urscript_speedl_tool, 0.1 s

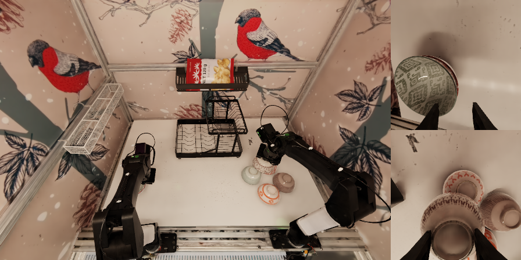R 347 714 443, 19 93 32, 88 -2 -47, 48. L -261 749 345, -24 96 16, 97 24 5, 38. Camera 855, -1 75 66, 100 2 0

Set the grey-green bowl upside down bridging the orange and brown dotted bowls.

speedl(in_tool([0.000, 0.000, 0.000, 0.00, 0.00, 0.00]), a=5) # right
rq_move(247) # right
speedl(in_tool([0.003, 0.001, -0.003, 0.01, -0.03, 0.01]), a=5) # left
rq_move(148) # left
